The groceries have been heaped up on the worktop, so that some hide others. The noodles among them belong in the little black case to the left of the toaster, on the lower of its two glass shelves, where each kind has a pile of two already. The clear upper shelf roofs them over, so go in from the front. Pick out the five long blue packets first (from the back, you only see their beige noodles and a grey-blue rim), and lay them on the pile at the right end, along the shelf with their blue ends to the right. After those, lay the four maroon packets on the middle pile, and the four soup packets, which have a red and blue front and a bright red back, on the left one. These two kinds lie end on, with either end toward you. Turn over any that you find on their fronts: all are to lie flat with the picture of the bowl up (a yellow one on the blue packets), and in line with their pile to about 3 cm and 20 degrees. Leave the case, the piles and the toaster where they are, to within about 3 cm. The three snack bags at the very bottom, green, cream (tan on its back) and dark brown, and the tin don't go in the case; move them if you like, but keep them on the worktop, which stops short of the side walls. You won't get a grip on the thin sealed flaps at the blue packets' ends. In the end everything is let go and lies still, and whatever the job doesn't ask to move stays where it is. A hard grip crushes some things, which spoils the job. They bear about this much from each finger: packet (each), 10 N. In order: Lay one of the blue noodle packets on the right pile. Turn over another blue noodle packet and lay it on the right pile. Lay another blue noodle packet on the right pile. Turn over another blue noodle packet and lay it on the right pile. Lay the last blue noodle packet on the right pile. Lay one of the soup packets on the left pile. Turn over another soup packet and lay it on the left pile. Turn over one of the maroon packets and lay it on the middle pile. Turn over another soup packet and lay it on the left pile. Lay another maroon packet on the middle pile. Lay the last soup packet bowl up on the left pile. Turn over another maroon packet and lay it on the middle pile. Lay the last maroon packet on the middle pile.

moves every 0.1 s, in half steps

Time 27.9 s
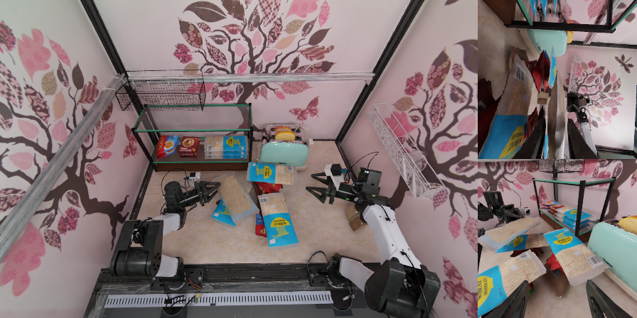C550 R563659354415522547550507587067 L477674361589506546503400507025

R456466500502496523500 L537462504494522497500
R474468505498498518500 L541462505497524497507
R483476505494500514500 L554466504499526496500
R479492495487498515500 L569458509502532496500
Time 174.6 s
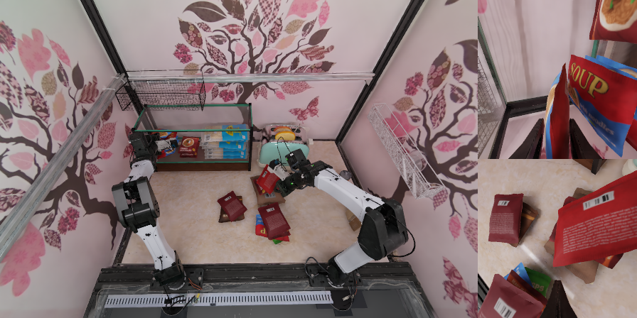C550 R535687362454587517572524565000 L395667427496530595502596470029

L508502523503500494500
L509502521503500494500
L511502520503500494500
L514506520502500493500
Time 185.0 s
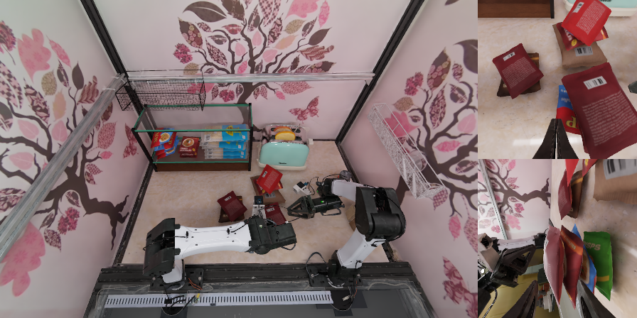C550 R547689338404525487525597508047 L515683326502575566600499499000

R475492494
R478492494
R477490497498504504500
R479490498498504504500
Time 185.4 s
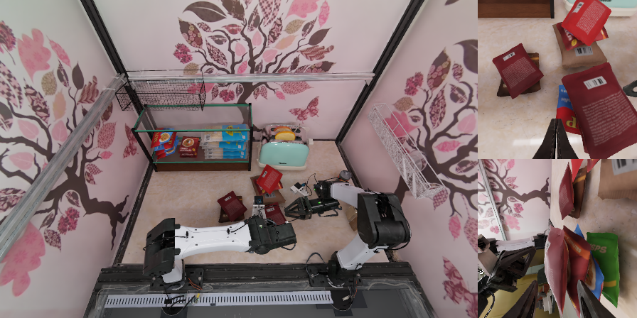C550 R544689337404526487525596508047 L515683326502575566600499499000

R480490497497504506500 L508522506502500496500
R482490498497504506500 L515546510503498494500
R486492497497502506500 L513546510503498494500
R486490497 L510556504501500499500
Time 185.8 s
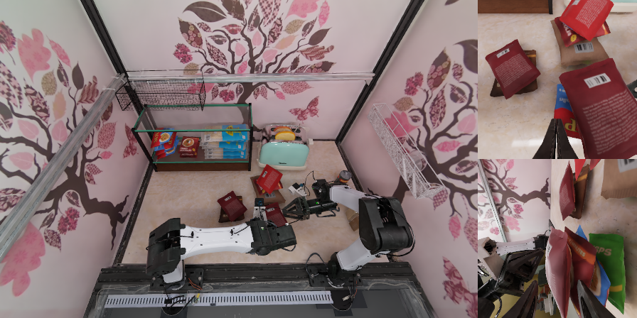C550 R542689337404526487525596506047 L516688326502575566600498498000

R486490497 L507548502500500500500
R487490495 L504540502
R486488494500502506500 L503528500
R485488495500502506500 L500516500
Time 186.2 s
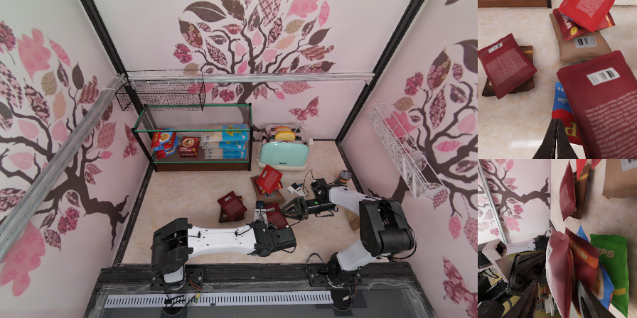C550 R540689337404526487526596506047 L517693327502575566600499498000

R483488494500502506500 L508510503
R483486497500502506500 L513510505
R486488497500502506500 L517508506
R486488497498502507500 L521502508
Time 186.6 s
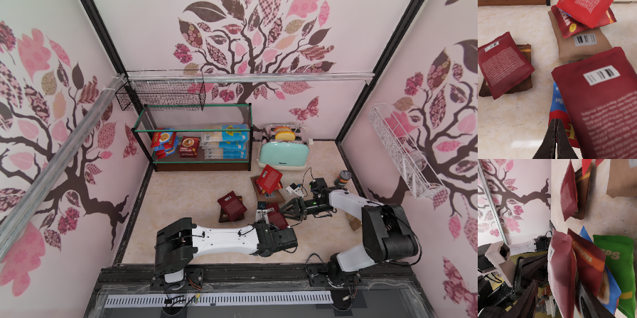C550 R539689336404526488526596505047 L518695327501575566600500498000

R486490494498500507500 L522496509
R486490494500500506500 L520496509
R485490490497500506500 L513498507
R483490483494498506500 L513496507
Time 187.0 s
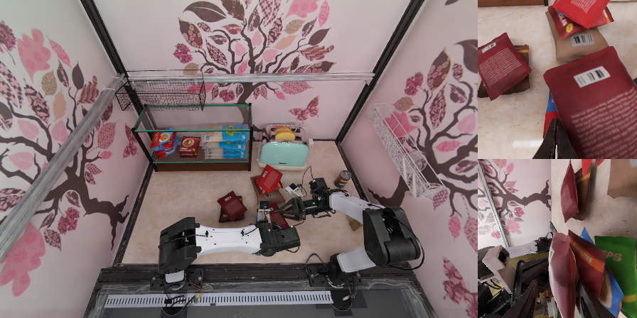C550 R538688336404526489526597503047 L520695327500575566600502498000

R485492484496498504500 L513496507500500494500
R488492487496498504500 L515494507502500493500
R493494490 L513496507502500493500
R496492493 L511496506502498493500
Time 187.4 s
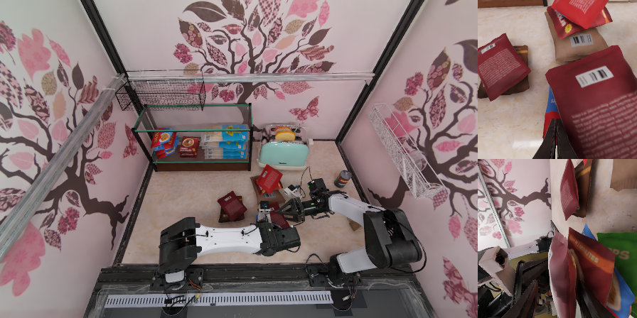C550 R536689335404526488526597500047 L520695327501575566600501498000

R496492493 L511496506500498494500
R496492493503498506500 L507498504
R496492496 L504498502
R497492497
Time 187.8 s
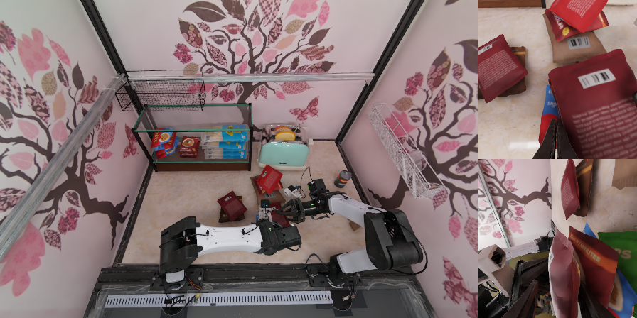C550 R536688334404525488525597500047 L521694328502575566600499498000

R499492499
R499494499
R499496499
hold
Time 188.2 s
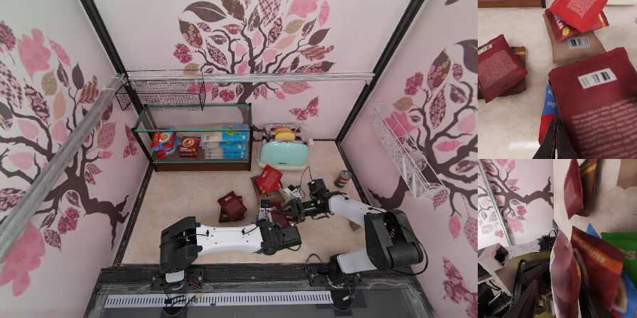C550 R536688334404524487524597501047 L521694328502575566600499498000

hold
hold
hold
R501500501500500500478 L500500500
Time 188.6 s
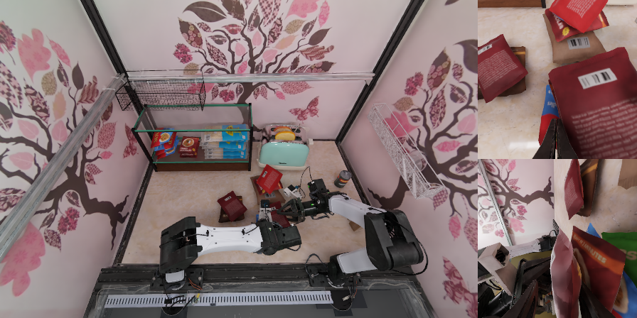C550 R536687334404523487523597501042 L521694328502575566600499498000

R501500501500500500478 L501500501
R501500501500500500488 L475486494506500503500
L448472486510500504500
L423460480514498506500
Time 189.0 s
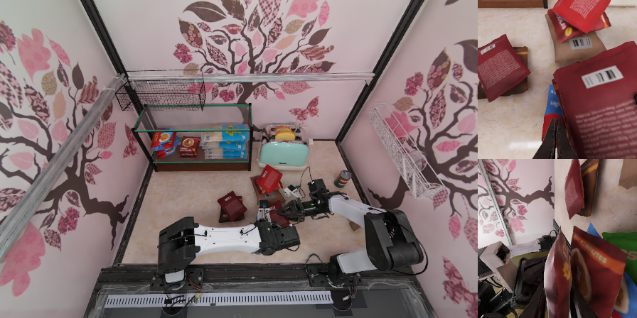C550 R536687334404523487523597501027 L519693328501574567600499499000

L427458484515498505500
R498486507503500500500 L425452483521498508500
R494470511 L420454483527496510500
R493456515506500500500 L407452481531494515500
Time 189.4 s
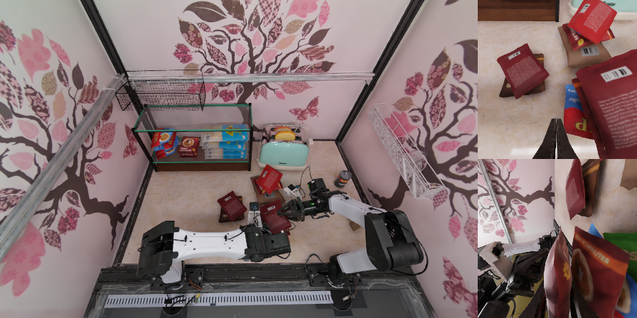C550 R536686335404523487523597502026 L510686324501569573600499499000

R493460513506502500500 L421456487528494512500
R474448533518502505500 L408440485538494514500
R455440554531502509500 L392428479546494517500
R439436567537502512500 L391430482548496515500
